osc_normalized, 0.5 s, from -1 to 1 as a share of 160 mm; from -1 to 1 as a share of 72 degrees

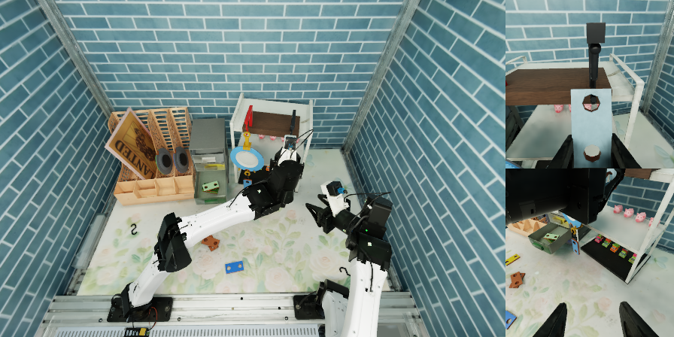R 240 -262 283, 77 54 -34, 57 -82 0, 51. L 394 -186 352, 98 -18 -6, -18 -98 0, 34. Camera -128 -60 894, 64 -1 -77, -1 -100 1

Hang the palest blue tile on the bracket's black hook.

[0.000, 0.000, 0.000, 0.000, 0.000, 0.000, -0.11, 0.001, 0.000, -0.001, 0.000, 0.000, 0.000, 0.39]
